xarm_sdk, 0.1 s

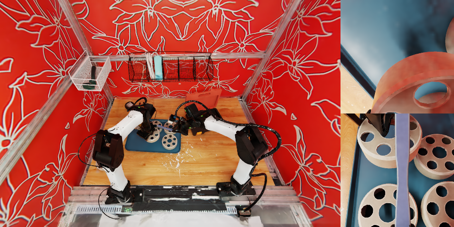R 324 13 132, 13 74 -66, 99 -17 0, 12. L 305 178 100, 0 -1 -100, 80 -60 1, 41. Camera -143 45 865, 64 -2 -77, -5 -100 -2
right.set_servo_cartesian([324.0, 12.6, 132.5, -179.9, -48.6, 80.1])
right.set_gripper_position(114)
left.set_servo_cartesian([305.2, 178.0, 100.0, 179.5, 0.2, 53.4])
left.set_gripper_position(383)

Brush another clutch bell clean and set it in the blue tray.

right.set_servo_cartesian([323.4, 12.6, 132.7, -179.8, -48.6, 80.3])
right.set_gripper_position(0)
left.set_servo_cartesian([305.1, 178.0, 100.0, 179.6, 0.2, 53.4])
left.set_gripper_position(191)
